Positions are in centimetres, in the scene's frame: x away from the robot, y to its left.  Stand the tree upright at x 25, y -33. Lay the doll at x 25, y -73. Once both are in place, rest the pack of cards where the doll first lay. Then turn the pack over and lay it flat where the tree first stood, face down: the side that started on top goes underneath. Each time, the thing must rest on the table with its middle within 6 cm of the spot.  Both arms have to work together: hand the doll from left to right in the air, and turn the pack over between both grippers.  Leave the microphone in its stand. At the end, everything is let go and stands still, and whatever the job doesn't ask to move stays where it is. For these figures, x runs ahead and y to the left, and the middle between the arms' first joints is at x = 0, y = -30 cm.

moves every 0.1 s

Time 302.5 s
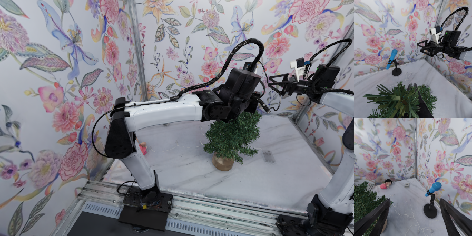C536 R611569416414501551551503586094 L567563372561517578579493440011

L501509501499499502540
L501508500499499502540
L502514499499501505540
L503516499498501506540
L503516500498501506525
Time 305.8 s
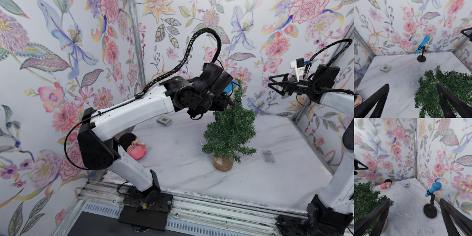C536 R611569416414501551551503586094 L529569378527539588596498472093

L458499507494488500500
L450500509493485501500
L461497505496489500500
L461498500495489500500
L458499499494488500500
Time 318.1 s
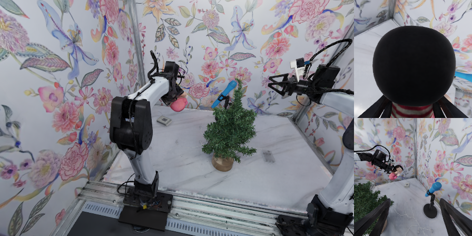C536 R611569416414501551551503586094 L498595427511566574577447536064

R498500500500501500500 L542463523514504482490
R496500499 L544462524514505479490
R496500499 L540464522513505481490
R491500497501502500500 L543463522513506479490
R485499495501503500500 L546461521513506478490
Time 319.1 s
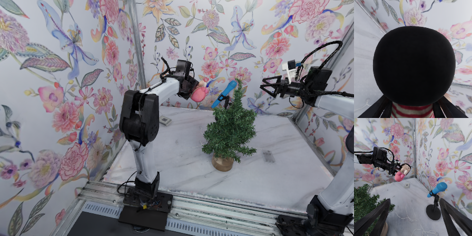C536 R601570415416502555555504583094 L524588437542548578554418521064

R472491490502508500500 L547456510511509477490
R476493491502507500500 L542457509511509479490
R475491491502507500500 L545455506511510478490
R477490493503508500500 L547455504511511476490
R482491493502507500500 L541456502510510479490
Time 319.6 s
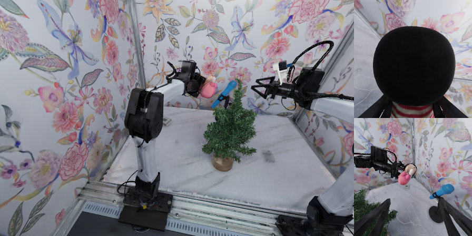C536 R590570412420503560560504580094 L538584439557535574537408515063

R483491493503506500500 L545455499510512478490
R487491494503506500500 L545453497510513478490
R490493494502506501500 L540454497510511480490
R491492494502504501500 L538456495509511481490
R494491494502503501500 L533458494508511482490
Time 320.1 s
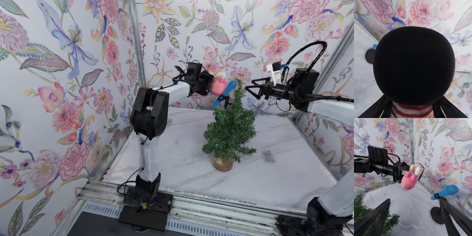C536 R585570411423504564564504577094 L551579438570523567522403511063

R496490495503503501500 L530459495509510483490
R496490494503502501500 L525461495509508485490
R497491493503501501500 L523463494508508487490
R498490493503501501500 L521464494508507488490
R498490493 L519465494508507489490
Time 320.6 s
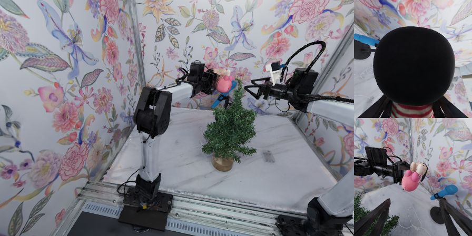C536 R585570412424504565566504575094 L557576437577515562512401509063

R498490493 L518466494508506489490
R498491494 L517468495508506490490
R499494496 L517468495508506490490
L517468494508506490490
R500502501 L514469494508505491490
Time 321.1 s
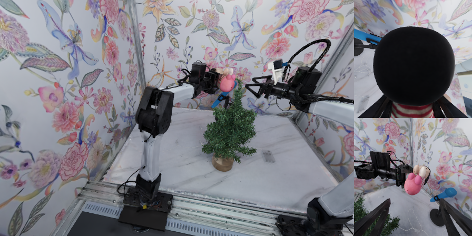C536 R584567410425501566566502575094 L561575436580511559508401509063

R500503501 L511469495508504492490
R500502501 L509470496508503493490
R500502501 L508472497507502494490
R500502501 L508472497507502494490
R500502501 L508473497507502494490
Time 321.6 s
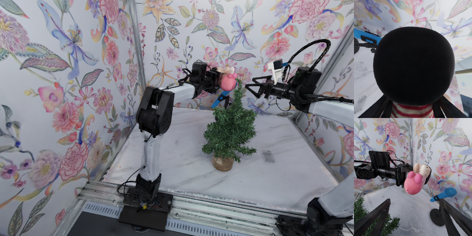C536 R584567410425501566566502575094 L562572436581508558505400507063

L506476497507502495490
L504484498505502497490
L501493500
hold
L500503500
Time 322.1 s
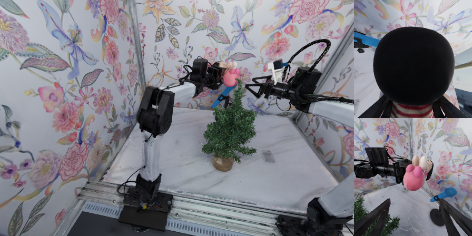C536 R584567410425501566566502575094 L564567435582502557501400501063

L500503501
L499503501
L499502501
L499502500
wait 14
R496499503
R492499507
R484497516
R478492522
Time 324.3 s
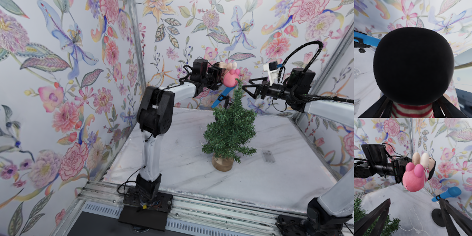C536 R580570413424503565565504576094 L564567435582502557502400502063

R474487527
R475487526502502500500
R484489520502502500500
R488491517502503500500
R489492515502503500500
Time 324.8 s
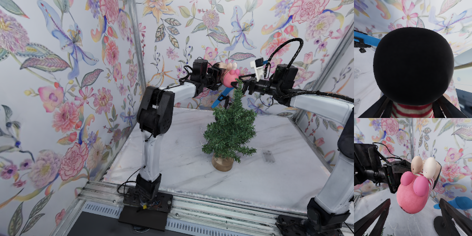C536 R571569421424503564564503576094 L564568435582503557502400502063

R488490515502502500500
R491491510
R494491508
R495491507
R494490508503501500500
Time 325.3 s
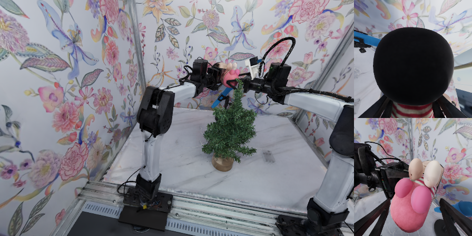C536 R567569425424504565565503576094 L564568435582503557502400502063

R493491508
R494492507
R495492506
R494491506
R496491505
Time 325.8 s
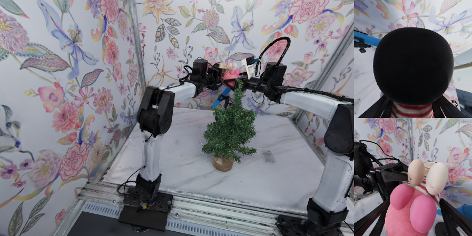C536 R565569427424504565565503576094 L564568435582503557502400502063

R498491503
R500491502
R500491501
R500491501
R500490501
R500492501
R500495501
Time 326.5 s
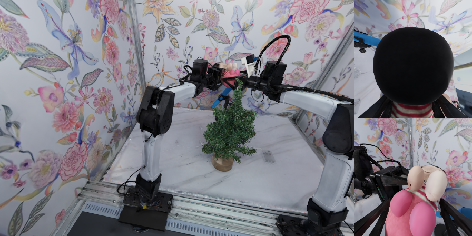C536 R565567428424503565565502576094 L564568435582503557502400502063

R500498501501501500460
R500500500500500500460
R498499499500499500460
R498499498500499500460
R499499498500499500460
